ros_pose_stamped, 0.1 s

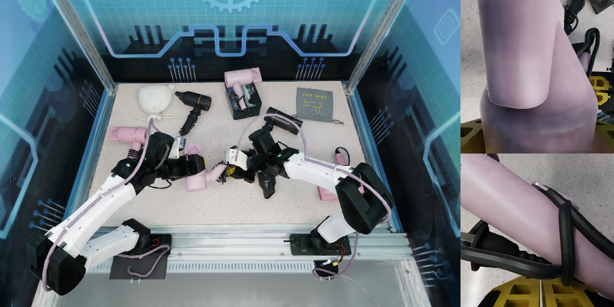R 228 2 115, 6 76 -64, 100 -3 5, 0. L 211 117 178, 37 -58 -73, -3 -79 61, 66. Camera -172 -1 943, 50 0 -87, 0 -100 0
right_pose: {position: {x: 0.2277, y: 0.0020, z: 0.1151}, orientation: {x: -0.644, y: -0.638, z: -0.321, w: 0.276}}
right_gripper: {position: 0.0000}
left_pose: {position: {x: 0.2114, y: 0.1168, z: 0.1781}, orientation: {x: 0.928, y: 0.046, z: 0.183, w: 0.320}}
left_gripper: {position: 0.0659}

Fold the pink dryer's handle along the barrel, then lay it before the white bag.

right_pose: {position: {x: 0.2482, y: 0.0302, z: 0.1381}, orientation: {x: -0.617, y: -0.646, z: -0.348, w: 0.286}}
left_pose: {position: {x: 0.2072, y: 0.1137, z: 0.1767}, orientation: {x: 0.929, y: 0.036, z: 0.174, w: 0.324}}
left_gripper: {position: 0.0257}
